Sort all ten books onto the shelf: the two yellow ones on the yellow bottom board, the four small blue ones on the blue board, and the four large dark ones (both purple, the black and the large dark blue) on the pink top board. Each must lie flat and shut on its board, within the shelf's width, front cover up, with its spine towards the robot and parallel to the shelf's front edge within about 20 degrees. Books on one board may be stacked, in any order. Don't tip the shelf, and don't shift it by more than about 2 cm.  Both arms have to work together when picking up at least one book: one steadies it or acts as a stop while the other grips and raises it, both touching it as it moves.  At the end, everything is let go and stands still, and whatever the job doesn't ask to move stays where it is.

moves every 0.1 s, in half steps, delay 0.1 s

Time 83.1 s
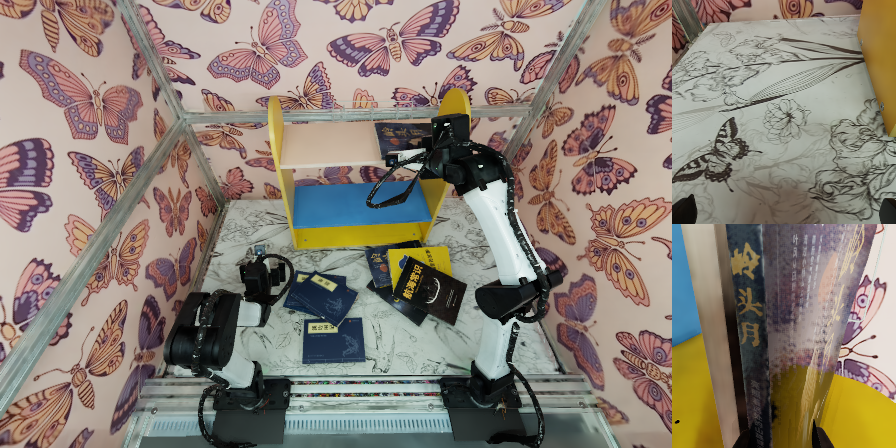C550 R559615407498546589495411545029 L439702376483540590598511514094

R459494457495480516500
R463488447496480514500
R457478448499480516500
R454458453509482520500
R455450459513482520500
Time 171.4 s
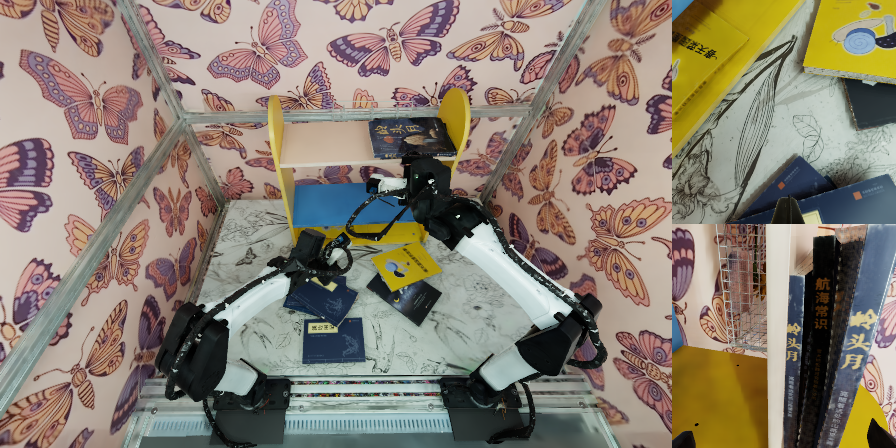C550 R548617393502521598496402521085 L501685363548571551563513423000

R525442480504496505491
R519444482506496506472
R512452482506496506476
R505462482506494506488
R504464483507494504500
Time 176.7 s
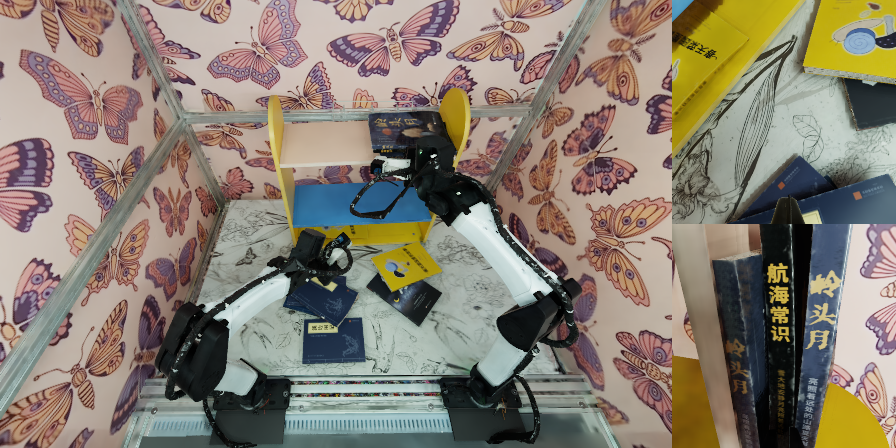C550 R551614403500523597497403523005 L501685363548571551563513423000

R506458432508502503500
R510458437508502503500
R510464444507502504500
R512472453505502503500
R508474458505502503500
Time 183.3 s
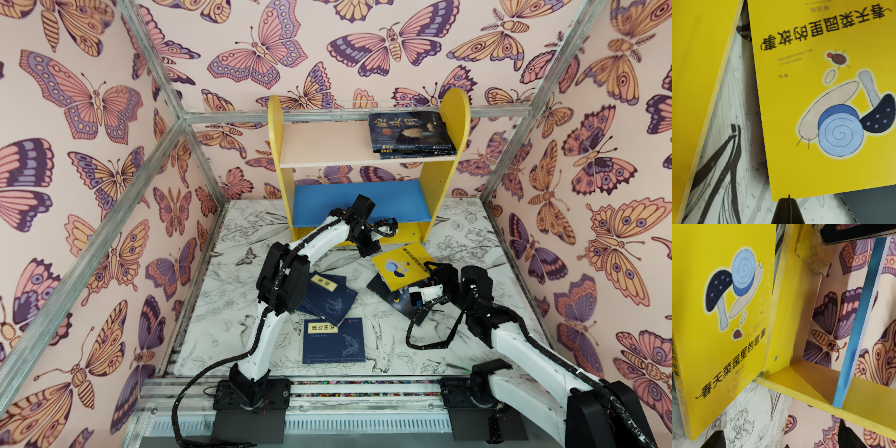C550 R569689358467546582477411540055 L535698383553584514527499404000

hold
hold
hold
hold
hold
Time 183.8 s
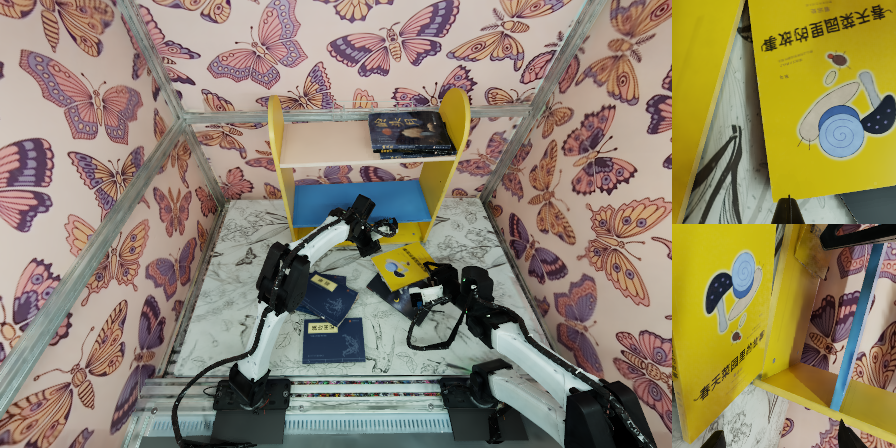C550 R569689358465546582476411539055 L535698383553583515527500404000

R501516503 L502524501
R498530506 L503552502
R497540508498502499500 L503574502
R498536511 L503588499
R497512512507504500500 L503570502
R497508515509504501500 L502566501
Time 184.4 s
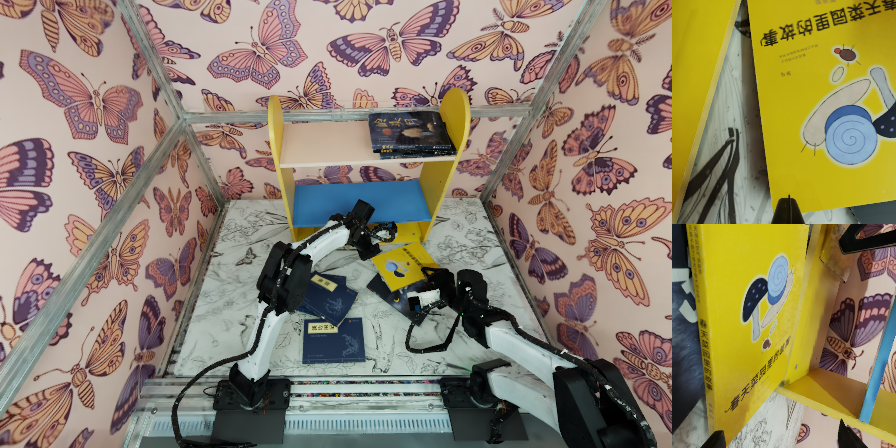C550 R569698358466550580476413543055 L536703383554582516527501404000

R499510516509504501500 L498564499
R496520514506504502500 L497564498495500504500
R497522512506504502500 L496566495494500506500
R496512514509504501500 L494562494492500505500
R495502516509502501500 L494560491492500505500
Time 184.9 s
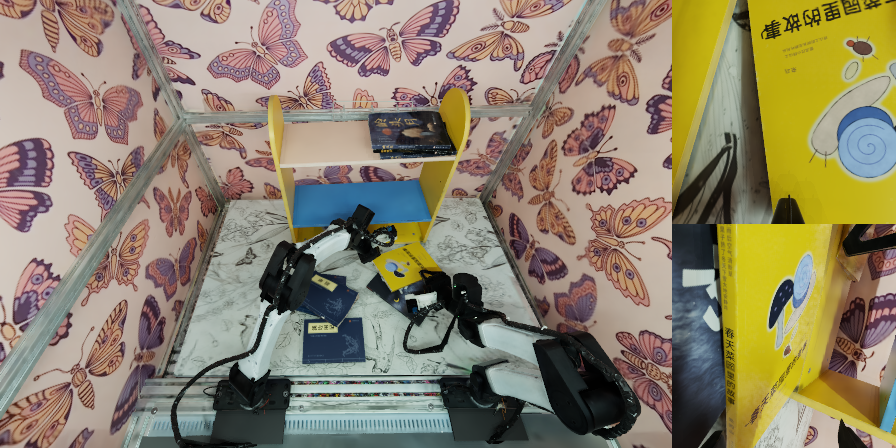C550 R569704359467549580476413543055 L537708384555582517527502404000

R493494514508502503500 L494560491492500505500
R494494513508502503500 L494560491494500506500
R495496508506502502500 L494556491492500505500
R495502508 L492550490492500505500
R493506507 L494544491492500505500
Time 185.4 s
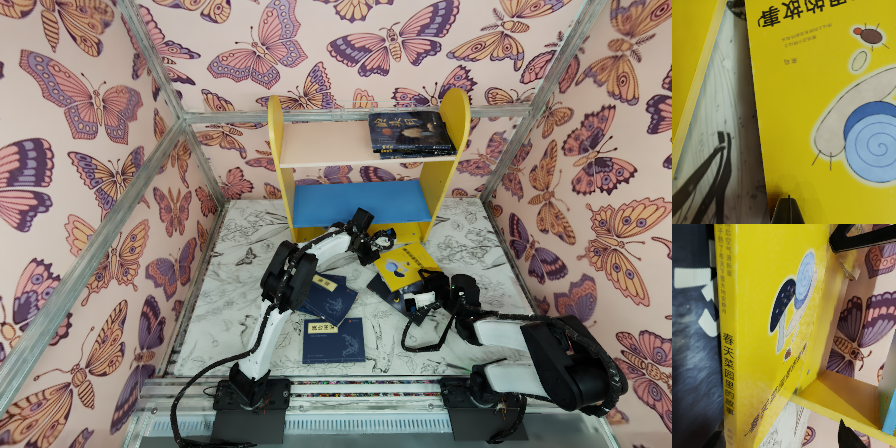C550 R569705361467547582476412541055 L537711384555582517527502404000

R493504507 L492542490492500505500
R495500504 L492542490492500505500
R498494503 L492544490492500505500
R496496502 L492540490492500505500
L492532490494500506500
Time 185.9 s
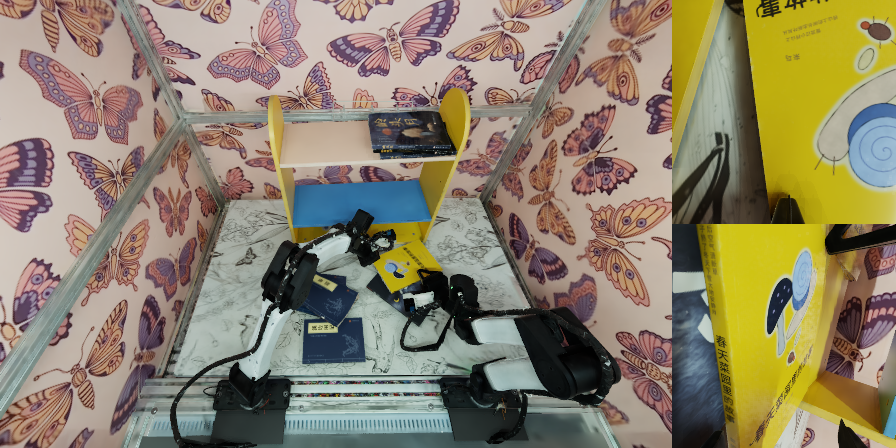C550 R569706362467546582476412540055 L537713384555582517527502404000

L490530489494498506500
L490528489493498507500
L489526488493498507500
L489522488493498507500
L490516489494500506500
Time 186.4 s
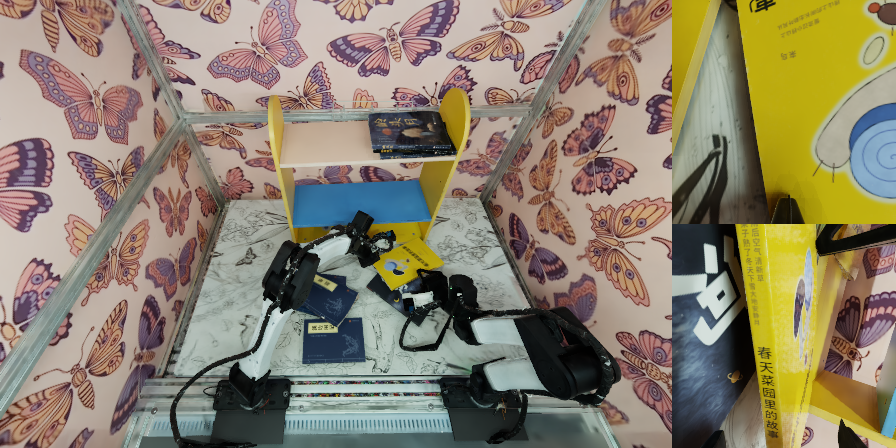C550 R568706362467546583476411540055 L537715385556581517527502404000

L490514489494500506500
L490514489494500506500
L490514489494498506500
L490514489494498506500
R495498511 L490514489494500506500
R490496522 L490514489494500506500
R485492533 L490514489494500506500
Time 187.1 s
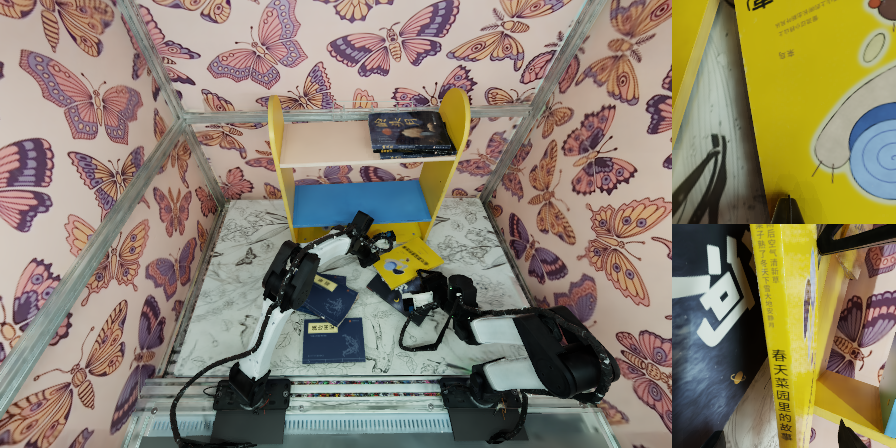C550 R568707362468547582477412541055 L537715385556581517527502404000

R483482544506502499500 L490514489494500506500
R483478544506502499500 L490512489494498506500
R484480542506502499500 L490514489494498506500
R489484536 L490514489494500506500
R491488528 L490514489494500506500
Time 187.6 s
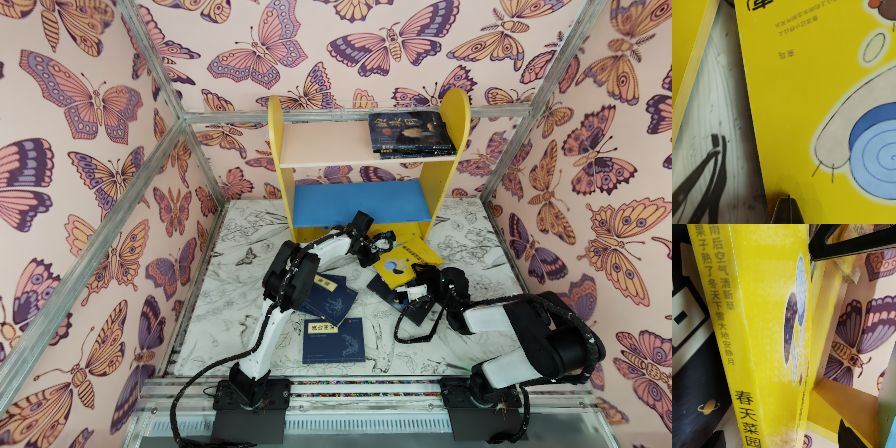C550 R565706368468547582476412541055 L537715385556581517527502404000

R496490517 L490514489494500506500
R498488513 L490514489494498506500
R500490512503502499460 L490512489494498506500
R499490509503502499460 L490514489494500506500
R499490509503500499463 L490514489494500506500
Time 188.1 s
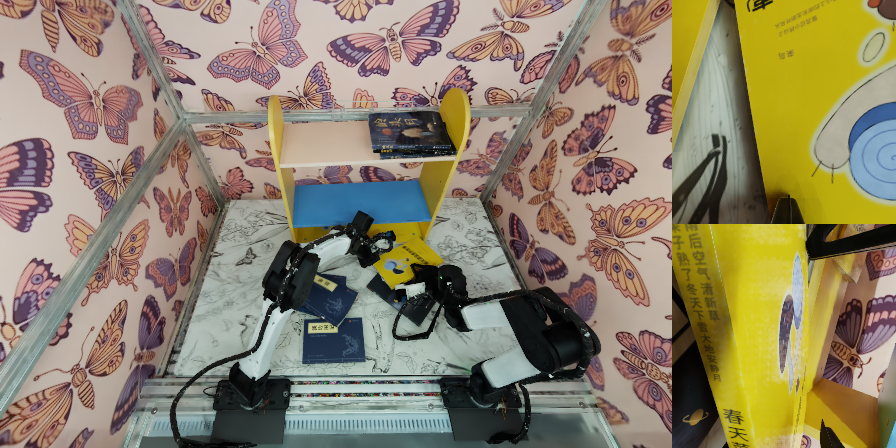C550 R565707369469547583475412541027 L537715385556581517527502404000

R497488508503500502483 L492514487494500506500
R501500503499500502487 L493514486493500507500
R502508497496500499488 L494514484493500507500
R505512492499500502488 L492506487493500507500
R510518488502500504490 L488498492494500506500
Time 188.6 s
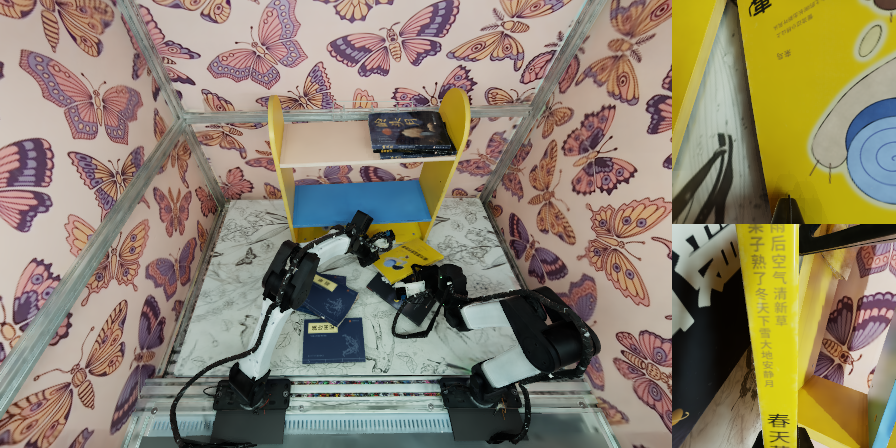C550 R564705371469544584475411538013 L537715385556581518527502404000

R510506488510500507490 L474472492494500506500
R508492488516498508490 L459446493494500506500
R505478492520496510490 L451424492495500504500
R505448496526496512490 L429400480
R503416502533496515490 L417374474505502496500
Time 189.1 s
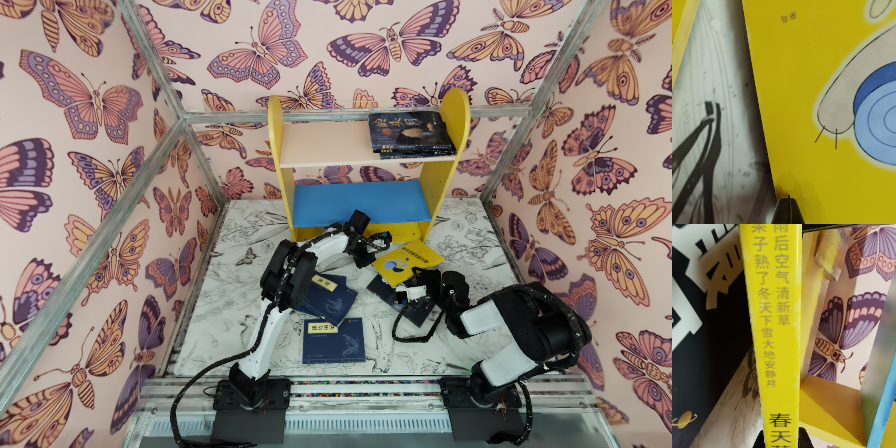C550 R565705368467538586478408532012 L531716382551585511528496404000

R503418507532498514490 L446372488514502490500
R501422510530498512490 L469368504523504484500
R500438512525498509490 L486386510524506482500
R502450508520498506490 L484406502520506484500
R503454507517500506490 L487408506520504484500
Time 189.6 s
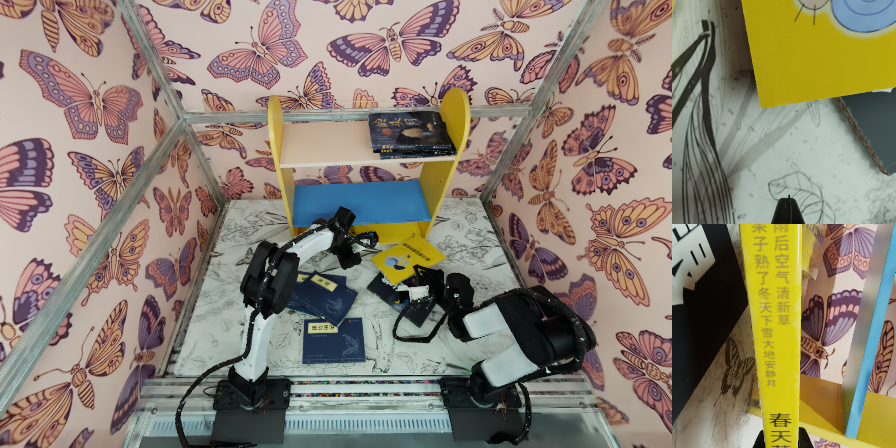C550 R565701368465531588481405526012 L518708375547588508528493404000

R503456507517500506490 L488406514521502483500
R503458507516500505490 L495402518524502482500
R501468506512500503490 L500404519524502482500
R499482504508500503490 L501408517522504481500
R499494502 L501410517521504483500
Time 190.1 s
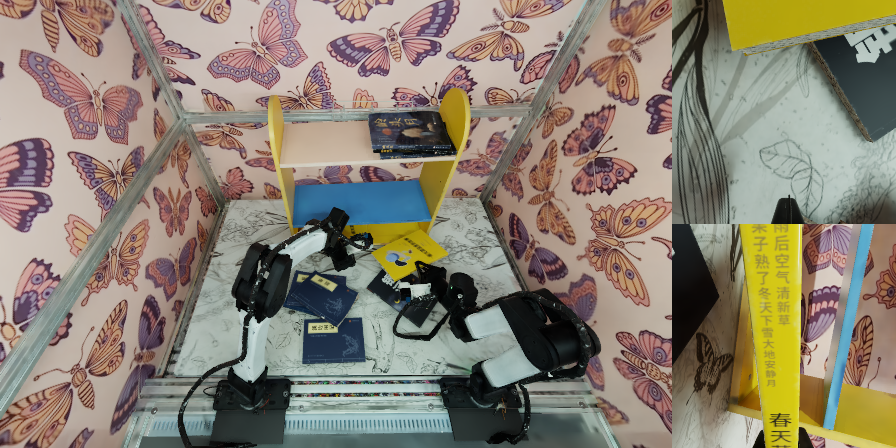C550 R565696369464524590484403520012 L514706373547588507528492404000

L500410519521502483500
R500506500 L503412521523502484500
R500508500 L507414522523502484500
R500510500 L511418524524502482500
R500508500 L512420525524502482500
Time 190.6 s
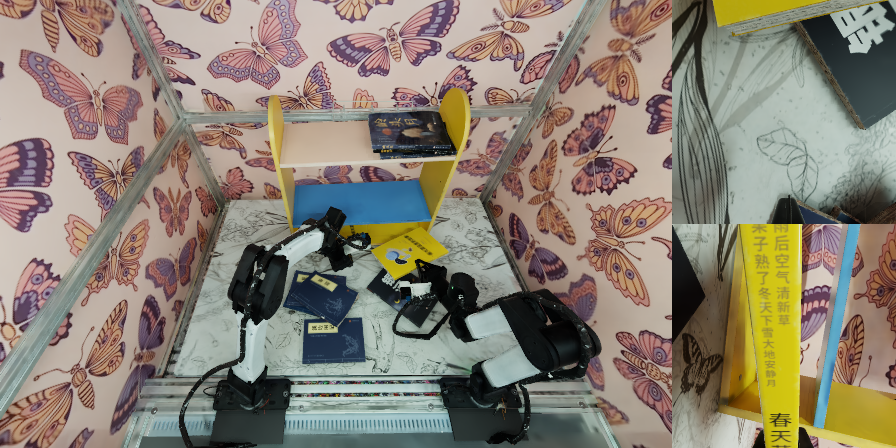C550 R565694369464522591484403517012 L512705372547588506528492404000

R500508500 L512420525524502482500
R500508500 L514416530524502482500
R500508500 L515422529523502484500
R500506500 L512440525518502488500
L511462519513502492500
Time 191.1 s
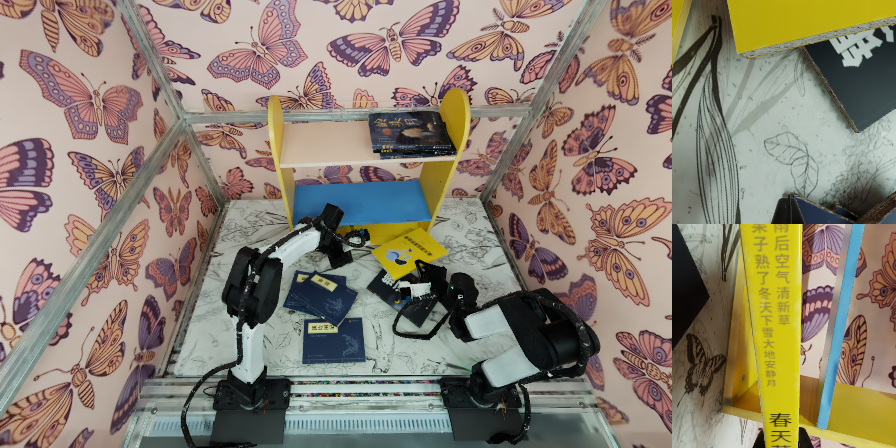C550 R565695369464523590484403518012 L512698373551585511527496404000

L508482513506500494500
L503494507
L501498503
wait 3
R471500498498506499490 L484484495502490497500
R442496498499510502490 L468470486503482492500
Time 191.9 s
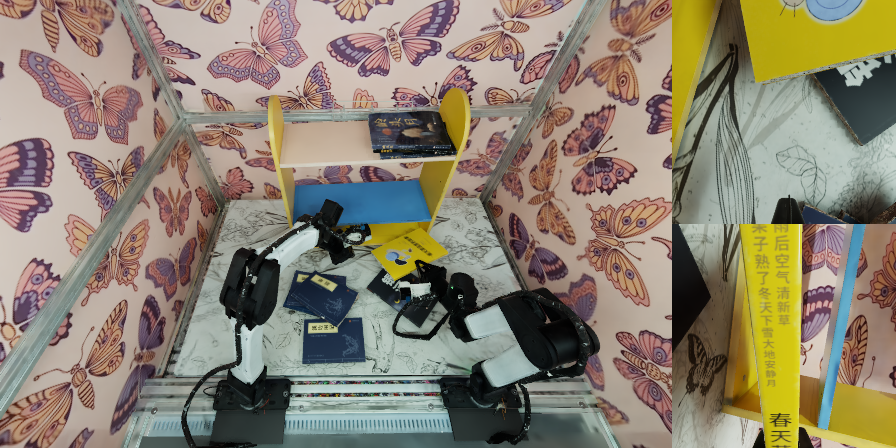C550 R565695369464523590484403519012 L513695375554583514527499404000

R419494500499516502490 L454460479504476491500
R446492510501518503490 L462472482500480493500
R459488516501528503490 L466478483500478493500
R459490516501532503490 L464488479498476492500
R439488513501534503490 L452488471497472491500
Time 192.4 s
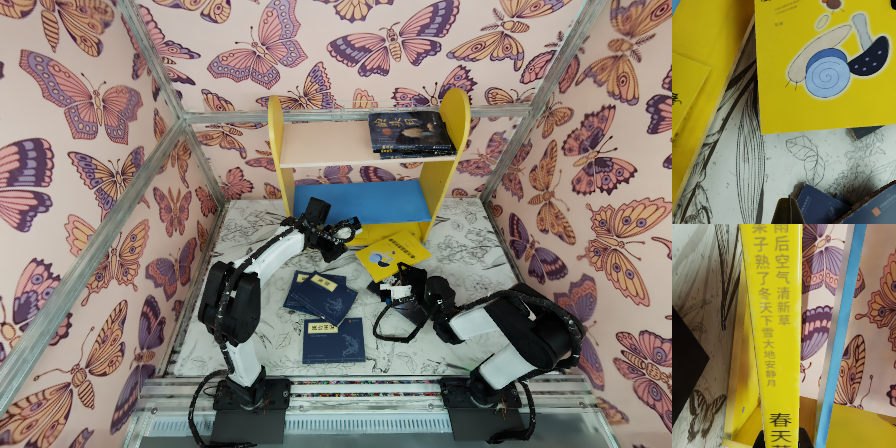C550 R550695367466524591485403520012 L507684373557578525538502407000

R453492510501526503490 L462486482499476494500
R462492511499530502490 L464480489502476494500
R458496509499532502490 L463484488502474494500
R441496509497534501490 L450486482500470493500
R452496504500526500490 L457492489501474496500
